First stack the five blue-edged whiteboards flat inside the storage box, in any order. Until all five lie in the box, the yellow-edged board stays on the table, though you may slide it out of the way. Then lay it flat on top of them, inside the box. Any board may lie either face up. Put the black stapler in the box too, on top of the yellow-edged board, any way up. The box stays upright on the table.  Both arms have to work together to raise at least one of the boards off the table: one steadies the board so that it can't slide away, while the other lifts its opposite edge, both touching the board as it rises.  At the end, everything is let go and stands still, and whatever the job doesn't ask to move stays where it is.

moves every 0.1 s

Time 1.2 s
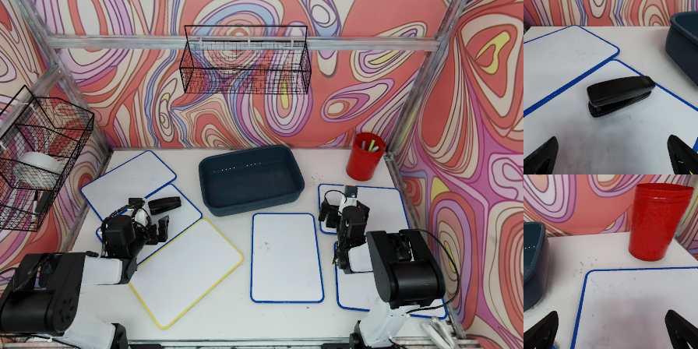C550 R562700392507529595599510489098 L412709380503545589600496499098

R497500495492499500500 L509505501496500497494
R494501490483497501500 L517510502493501493494
R488500490479495502495 L530512505489502490487
R483500494479493502495 L537510509488502488489
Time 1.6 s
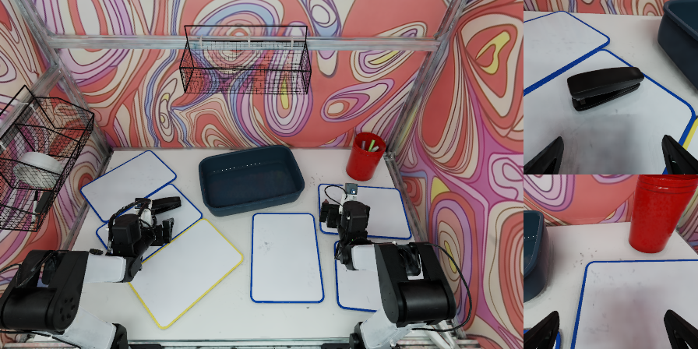C550 R561699390506540591599509490094 L418712380509551585599490496085

R483510494481493502500 L532507508490501490494
R482521489478492503500 L532508505489501491489
R482520487478492503500 L533510502487500491489
R483510492483493503500 L530508503489500492494
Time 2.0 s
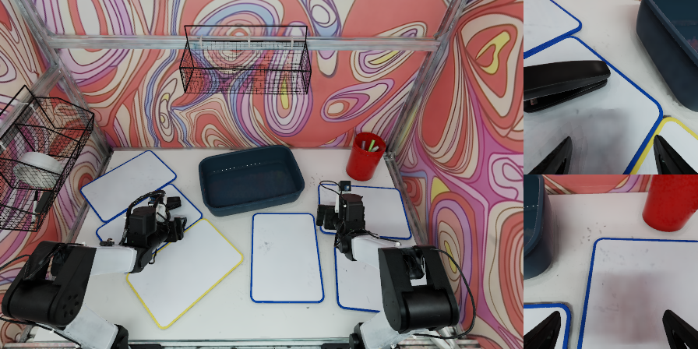C550 R557704388500559581599508494093 L430714382517559579598481493072

R482507491484493504492 L533507501489500492489
R481509487482493504492 L535508499488500493489
R483508487484494504500 L530506499489499494494
R482508485482494504500 L533505497489500494489
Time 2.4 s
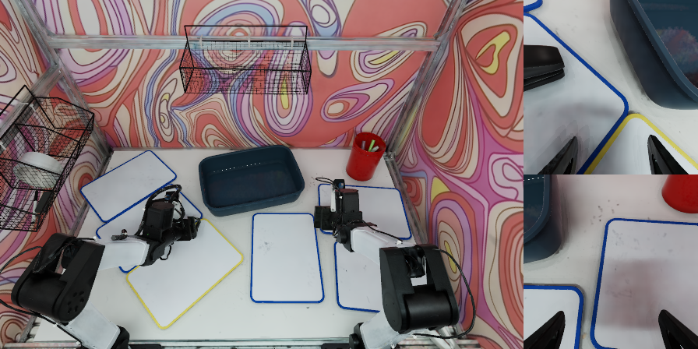C550 R553707385494570571599510498086 L442716381524565572596474492059

R482510482480494504500 L534506494487499495489
R484509483482494504500 L529506495489499496494
R484510479480494504492 L532506492488499496489
R484512474477494504492 L532506489487498497489
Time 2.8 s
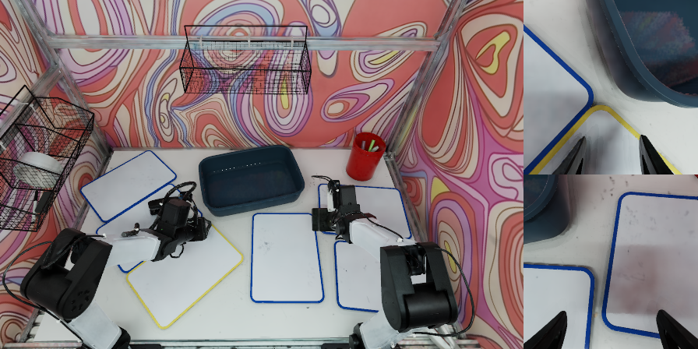C550 R550709381489581558599512501080 L453717378528572564595469494043

R485509477480495504500 L528505491489498498495
R484506474479495504500 L531504488488498498489
R484505469478495505500 L531505485487498499490
R486503472480496504500 L526505488489498499494
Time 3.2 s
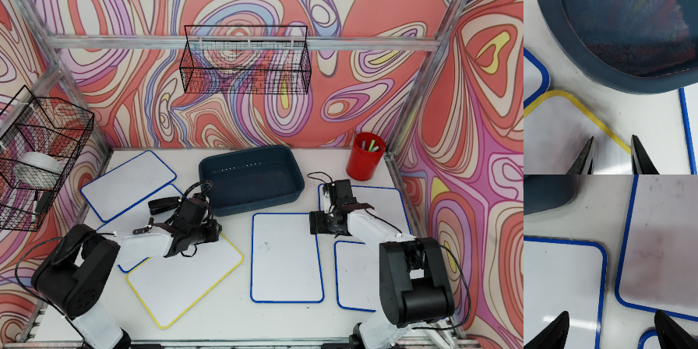C550 R546710375485590542599515503078 L464718374531577555594466496031

R486502469479496505493 L528505484489498500489
R486501466477496505492 L528505481488497501489
R487500469479497504500 L524504484489497501495
R486499469479497504500 L525502481489497501489
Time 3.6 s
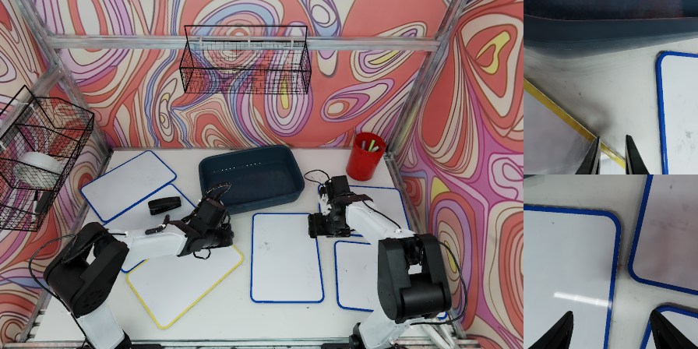C550 R544710368481595525598519503071 L475718368532582547594465497018

R486498469480497504500 L521503480489497502489
R487498471481497505500 L521504480489497503495
R489503476484498504493 L519503482492498503490
R490507480486498503493 L515502486494498503490
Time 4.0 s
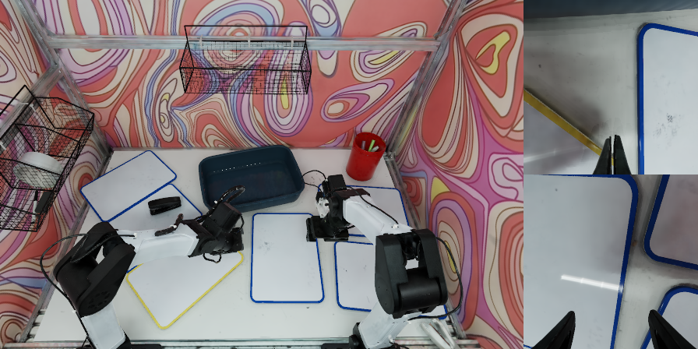C550 R541710362478597511598522502066 L482719362532586540594465500001

R491510484489498503500 L510501490495498503500
R492508488491499503500 L508500494496498502500
R493505491493499502500 L507499496497498502500
R493505491493499502500 L507500496498499502500
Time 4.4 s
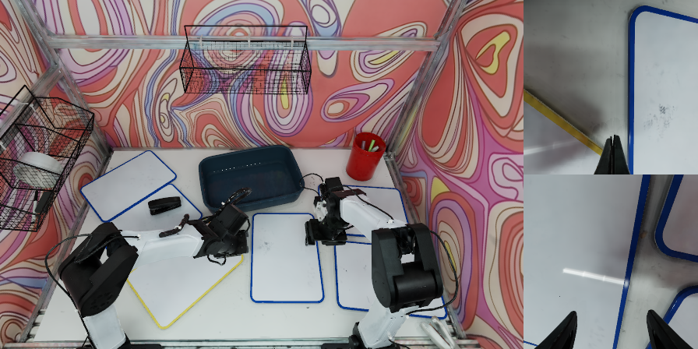C550 R540713360477597505597523502064 L485718359531588537594466501000

R493505491493499502500 L507500496
R493505491493499502500 L507500496
R494505492494499502500 L507499497498499502500
R494503492495499502500 L505499499
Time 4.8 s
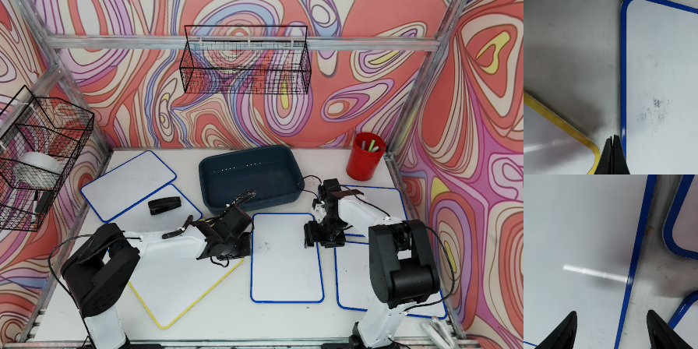C550 R540715359477597502597523502064 L488718357531588536594466501000

R495501493495499502500 L503499501
R495500493496499502500
R495500493496499502500
R495500493496499501500
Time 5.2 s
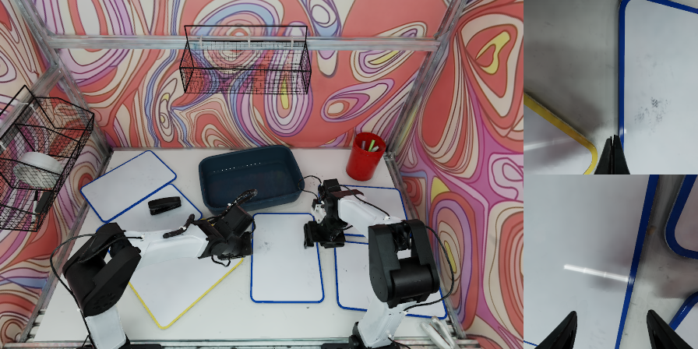C550 R539715359477597502597523502064 L488718357531589535594467502000

R495500493496499501500
R496500494496500501500
R498499497
hold
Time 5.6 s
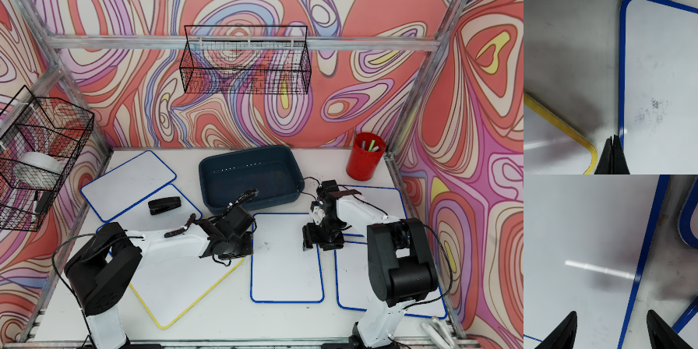C550 R538715357476597498597524502064 L488718357529589535595468503000

R500498501
hold
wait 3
R500505501 L500505501
R500511502 L499510501
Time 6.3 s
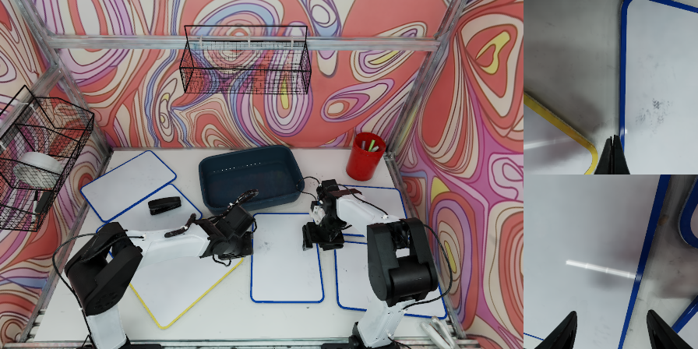C550 R538715357475597498597525501064 L488719357529589535595468503000

R500514502 L499513501
R500516501 L499514501
R500516499 L498515500
R501515498 L497516499
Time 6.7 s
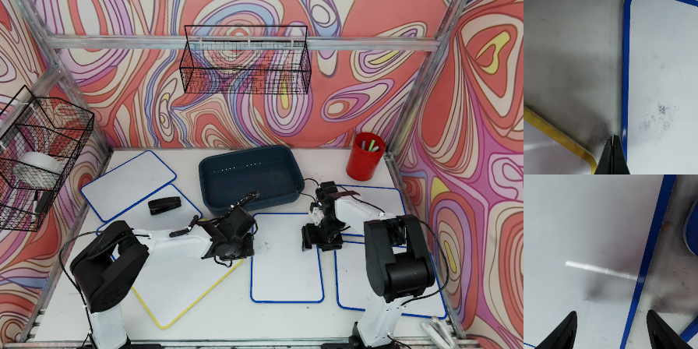C550 R538719358475597498597525501064 L489722358529589535595468503000

R500514498 L498515499
R499513499 L498514499
R499509499 L499510498
R498508497 L497509497
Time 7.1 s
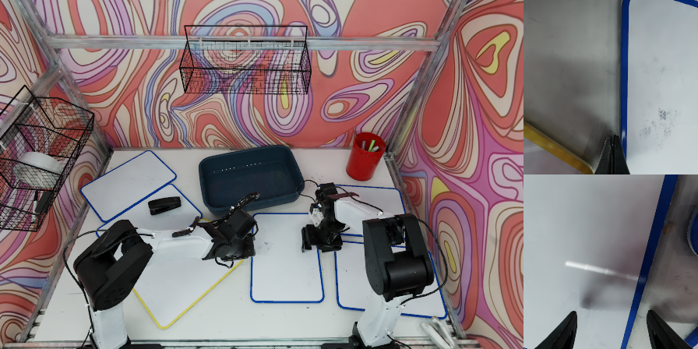C550 R538720358475597498597525501064 L490723359530588536594467502000

R496507497 L499508496
R493506497 L501507495
R491505497 L503506495
R489504497 L504505495
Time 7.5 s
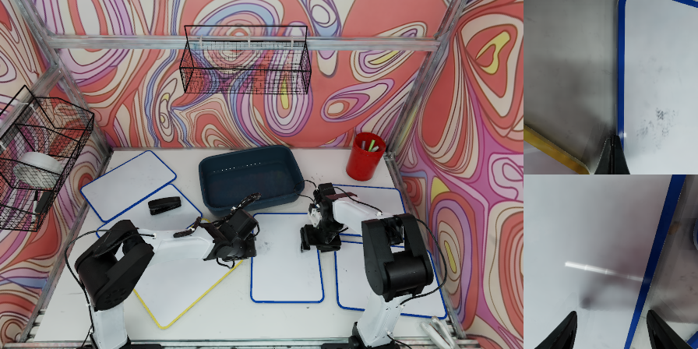C550 R537720358476597498597524501064 L491723358530588537594467502000

R490504497500499502500 L505503496499501499500
R492503498500499504500 L506501496499502498500
R490501500501499505500 L508501496499502496500
R487499501501498507500 L512501496500503495500
R479496502502497510500 L520501496501504492500
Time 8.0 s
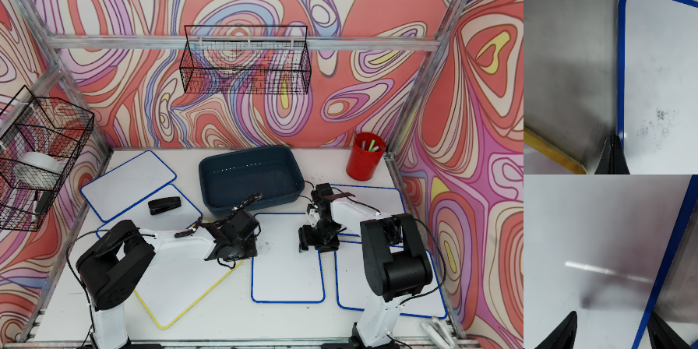C550 R536720358476597498597524501064 L491723358530588537594467502000

R472492504503496513500 L528501497502506489500
R472492504503496513500 L527501497502506489500
R472492505504496513500 L527501497501506489500
R472490504508497515500 L526501497501506489500
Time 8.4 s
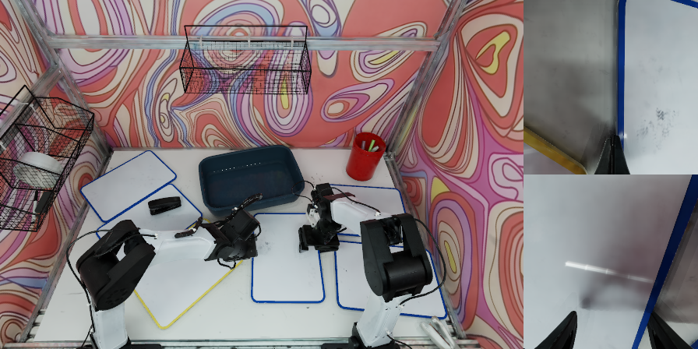C550 R536720358476597498597524500064 L491723359529588537595467502000

R472489504513498516500 L526501497501506489500
R473488504518498518500 L527501497501506489500
R473487504520499518500 L527501497501506489500
R473486504520499520500 L526501497501506489500
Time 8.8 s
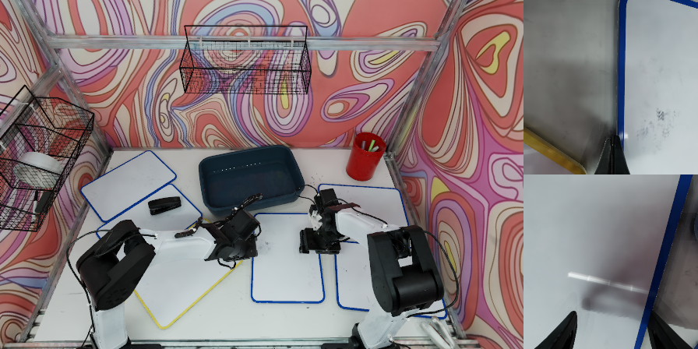C550 R536719358473596512596527501064 L491723359529588538594467502000

R473485504520499521500 L526501497501506489500
R473485503519498521500 L526501496501506489500
R474484503519498522500 L526501496501506489500
R475483502518498525500 L526501496501506489500
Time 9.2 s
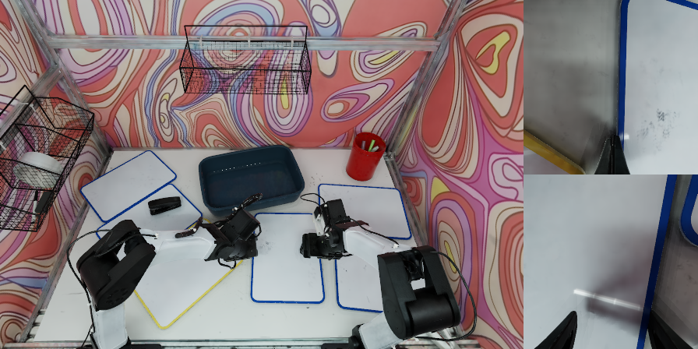C550 R536719357467590529594534501064 L491723359530588538594467502000

R476483500516499527500 L525501496501506489500
R477483499512498529500 L525501495500506489500
R478484498508498529500 L525501495500506490500
R479484497504497528500 L525501494500506490500
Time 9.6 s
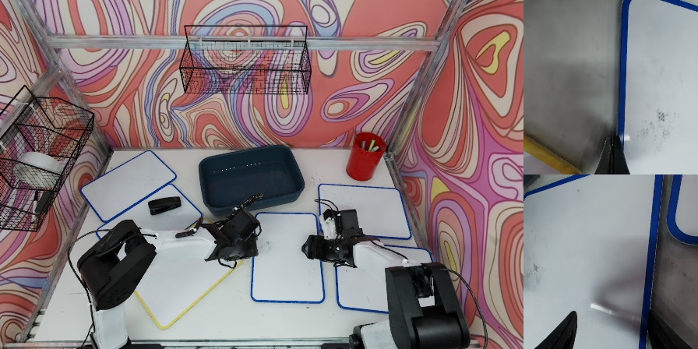C550 R537717358456580540587549498064 L492723359530587539594466502000

R479485495503496527500 L524501494500506490500
R480486494502496527500 L524501494500506490500
R481487492501495527500 L523501493500506490500
R483488492501495527500 L521502493499506491500
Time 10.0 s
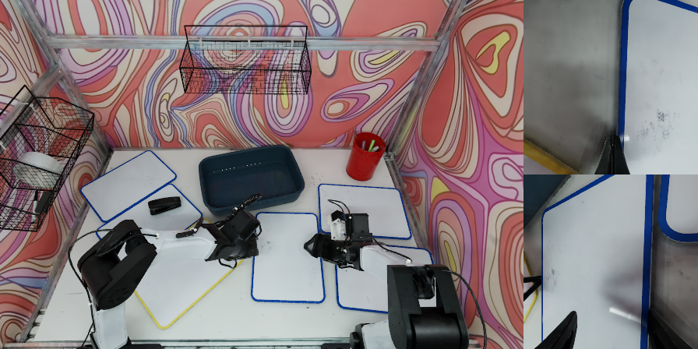C550 R538716358445572543577563493064 L492723360531587539594466502000

R485489491501494526500 L519502492499505492500
R487490491502493525500 L516502492498505493500
R489490491502493524500 L513502491498505495500
R491489492502494523500 L511502491497504496500
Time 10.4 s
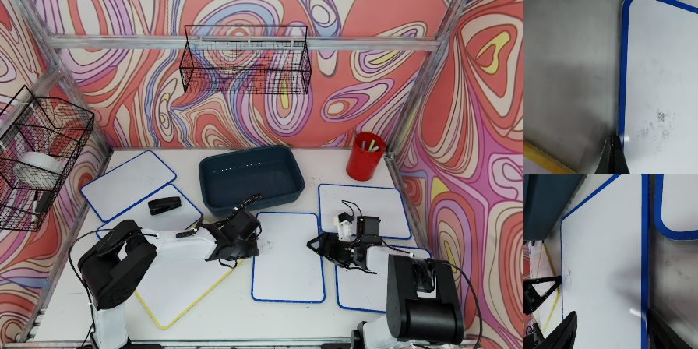C550 R539714358433561543564576491064 L492723360531587539594466502000

R492489492503494522500 L508502490497504497500
R493489493503495520500 L506502490497504497500
R495488494504495518500 L505502490496503498500
R493486491504496519500 L508501490497503497500
